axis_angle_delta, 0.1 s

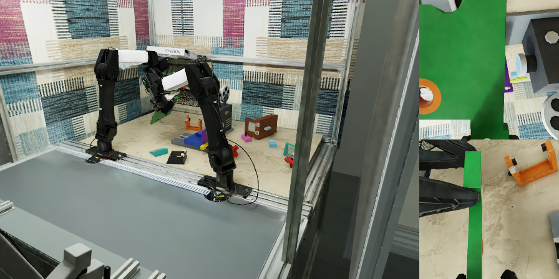R 263 142 181, 78 32 -54, 0 -86 -50, 31. L 333 143 221, 7 -69 -72, 99 -3 12, 26. Camera -864 -705 576, 82 44 -37, 47 -88 0

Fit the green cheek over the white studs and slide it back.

right position: 0.3 0.6 0.2; rotation: 0.20 0.22 0.95 1.8; gripper: 3.2
left position: -0.2 -0.1 0.1; rotation: -0.87 0.50 0.07 0.6; gripper: 1.2
